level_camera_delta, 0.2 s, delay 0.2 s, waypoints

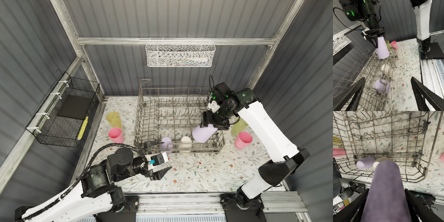R 199 603 394, -26 96 13, 96 27 -2, 70. L -9 570 238, 85 29 44, 31 41 -86, 94. Camera 884, 0 77 63, 100 0 0

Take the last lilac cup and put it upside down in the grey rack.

R516544511492495472459 L498503499499500502501
